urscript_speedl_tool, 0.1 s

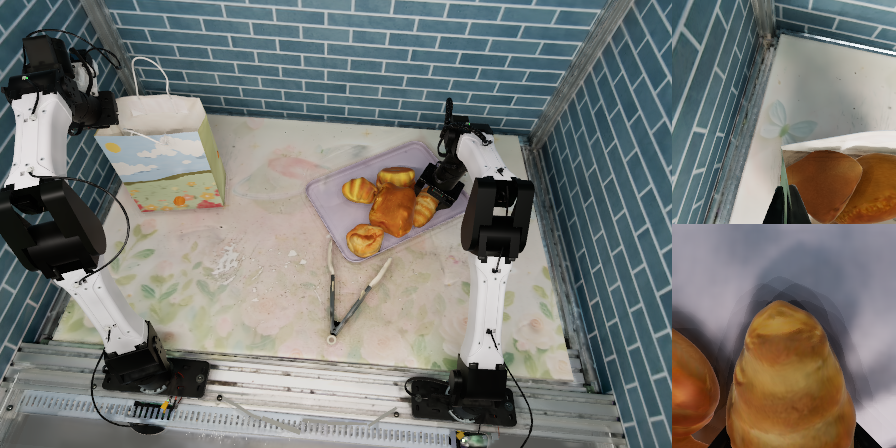R 253 858 613, -22 97 2, 83 20 -52, 57. L -476 635 664, -9 79 61, 99 -1 16, 4. Camera 884, 2 85 53, 100 -2 0

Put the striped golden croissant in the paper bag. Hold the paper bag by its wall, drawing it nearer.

speedl(in_tool([-0.008, 0.025, -0.028, -0.06, 0.01, 0.00]), a=5) # right
rq_move(126) # right
speedl(in_tool([-0.004, 0.017, -0.018, -0.03, 0.02, 0.02]), a=5) # left
rq_move(255) # left
